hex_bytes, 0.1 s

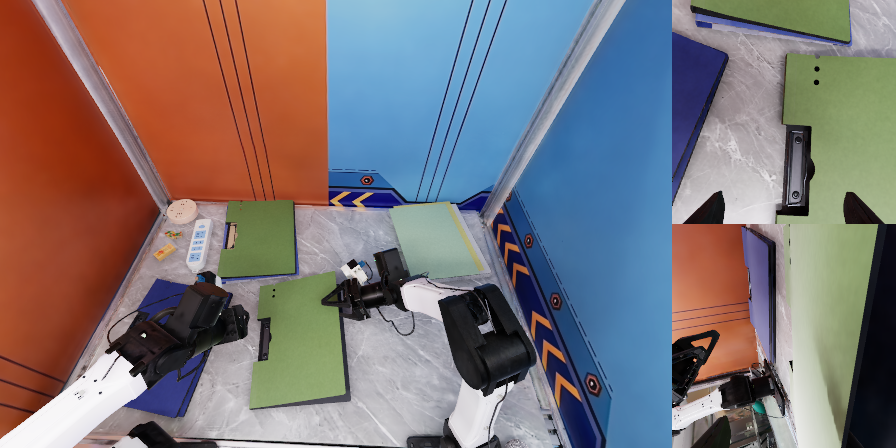R -5 738 361, -93 35 -9, 35 94 -1, 55. L -230 685 301, 13 81 58, 96 -24 13, 67. Camera 835, 1 76 65, 100 -1 0

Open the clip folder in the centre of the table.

7F271482980783780C6848507F3779759840780208
